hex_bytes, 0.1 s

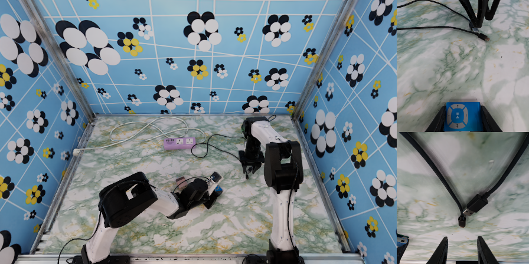R 216 847 485, -1 96 -29, 100 0 -5, 34. L 71 879 414, 66 53 54, 63 -1 -77, 40. Camera 893, -1 77 64, 100 1 0

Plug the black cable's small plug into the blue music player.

8057FE811800800800A1F806804800800800800FFF
